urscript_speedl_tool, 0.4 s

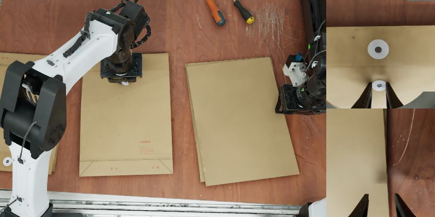R 302 832 294, -17 99 -1, 98 17 4, 40. L -117 834 382, -2 100 -2, 100 2 3, 22. Camera 878, -2 94 34, 100 2 0

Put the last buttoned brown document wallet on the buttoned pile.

speedl(in_tool([0.000, 0.000, 0.000, 0.00, 0.00, 0.00]), a=5) # right
rq_move(145) # right
speedl(in_tool([-0.003, -0.029, -0.129, 0.00, 0.01, 0.00]), a=5) # left
rq_move(237) # left
